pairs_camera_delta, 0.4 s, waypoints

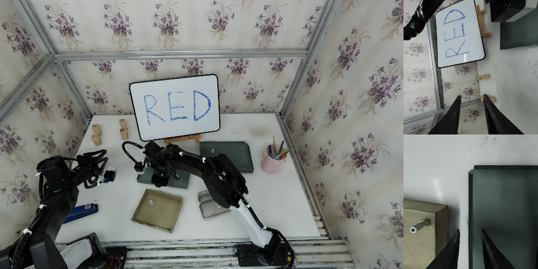R -191 208 909, -33 58 75, 15 -75 65, 33. L -387 84 811, 39 -49 78, -9 82 56, 34. Camera 863, 0 -65 -76

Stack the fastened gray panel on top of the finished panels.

R: position x=+4 y=+12 z=+16 rotation rx=-1.0 ry=+0.9 rz=-0.7 grip=+1 | L: position x=+0 y=+0 z=+0 rotation rx=-0.1 ry=-0.1 rz=+0.0 grip=+1
